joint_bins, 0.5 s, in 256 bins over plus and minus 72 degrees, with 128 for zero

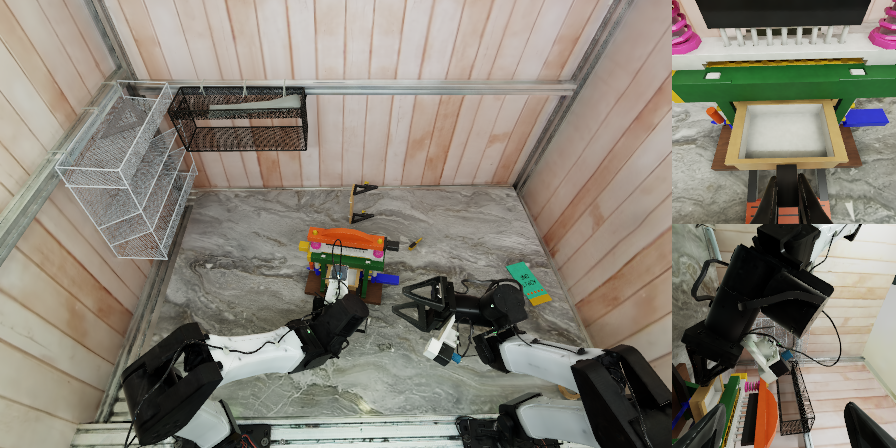R joints 19 74 16 71 -65 -80, 211 -75 224, 11 99 10, -4 -10 99, 85. L joints -57 86 40 6 -39 -27, 293 49 109, 85 -16 -50, -18 -98 0, 14. Camera -123 71 887, 63 -2 -78, -2 -100 0

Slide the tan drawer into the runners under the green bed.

128 128 128 128 128 128 233 130 130 130 130 130 130 0
